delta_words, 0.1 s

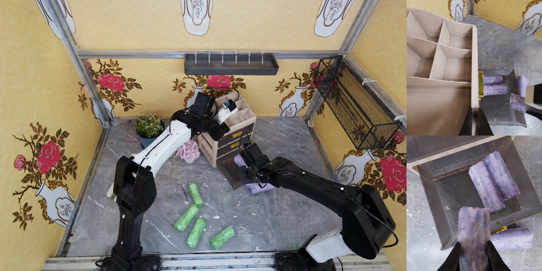R 187 762 453, -7 86 50, 98 -3 19, 28. L 98 626 574, 67 63 39, 50 0 -86, 8. Camera 885, 1 76 65, 100 -1 0

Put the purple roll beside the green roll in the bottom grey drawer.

R left 24 up 3 away 62 tipaway 7 ccw 19 tipleft 4 close 28 L left 1 down 2 away 8 ccw 3 close 8
